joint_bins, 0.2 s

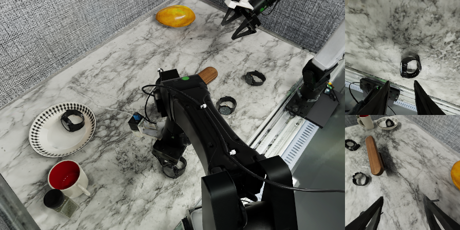R joints -14 86 61 -47 -48 -66, 329 -257 152, 38 66 -65, 86 -50 -1, 77. L joints -32 74 54 -71 -11 -48, 182 226 108, 8 16 -98, 29 -95 -13, 45. Camera -6 421 693, 37 -42 -83, -75 -66 0

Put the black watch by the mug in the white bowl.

128 128 128 128 128 128 212 115 129 127 128 128 123 139
